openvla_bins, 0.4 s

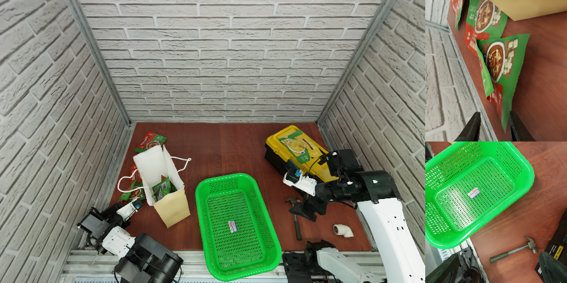R 273 186 659, -49 36 79, 43 -69 58, 88. L -382 277 845, -15 -22 96, 50 82 27, 31. Camera 883, 0 -63 -78

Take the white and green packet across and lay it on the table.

128 128 128 128 128 128 254 124 101 82 128 126 128 254
